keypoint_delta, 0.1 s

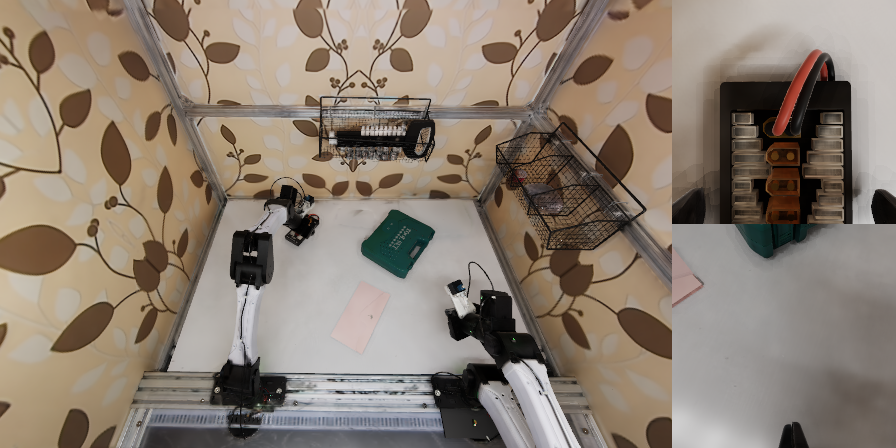R 331 800 313, -23 77 60, 93 -1 36, 0. L -134 870 693, 25 89 37, 82 0 -57, 93. Camera 893, 0 77 63, 100 0 0

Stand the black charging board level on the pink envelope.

R500500500499500500499500500 L499509501502502496495502500
